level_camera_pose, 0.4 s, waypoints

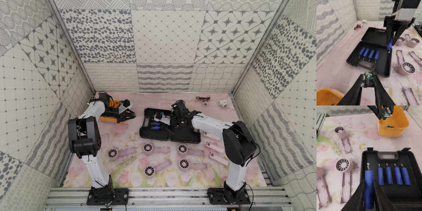R 23 769 461, -73 68 10, 13 0 99, 18. L -151 730 524, 86 48 18, 19 4 -98, 26. Camera 886, 1 77 64, 100 -1 0
R506692365427568510513500599018 L462683381586548518519504402026

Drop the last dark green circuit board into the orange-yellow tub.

R502700369431571509515501599005 L443687392573564526536497407012
